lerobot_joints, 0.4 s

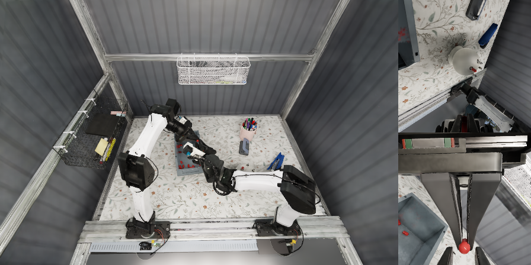R joints 63 97 57 38 47 -44, 319 60 255, 96 29 -5, 24 -66 71, 22. L joints -17 112 117 -83 48 -33, 343 73 259, -9 -76 -65, 23 -65 73, 8. Camera -139 62 887, 64 0 -77, -2 -100 -1
{"right_j1.pos": 62.9, "right_j2.pos": 97.1, "right_j3.pos": 57.3, "right_j4.pos": 37.6, "right_j5.pos": 46.7, "right_j6.pos": -44.4, "right_grip.pos": 22, "left_j1.pos": -16.7, "left_j2.pos": 111.6, "left_j3.pos": 116.6, "left_j4.pos": -82.7, "left_j5.pos": 48.3, "left_j6.pos": -33.3, "left_grip.pos": 8}

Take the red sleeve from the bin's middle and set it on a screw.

{"right_j1.pos": 62.9, "right_j2.pos": 97.1, "right_j3.pos": 57.3, "right_j4.pos": 37.6, "right_j5.pos": 47.0, "right_j6.pos": -44.4, "right_grip.pos": 17, "left_j1.pos": -16.7, "left_j2.pos": 111.6, "left_j3.pos": 116.6, "left_j4.pos": -82.7, "left_j5.pos": 48.3, "left_j6.pos": -33.3, "left_grip.pos": 4}
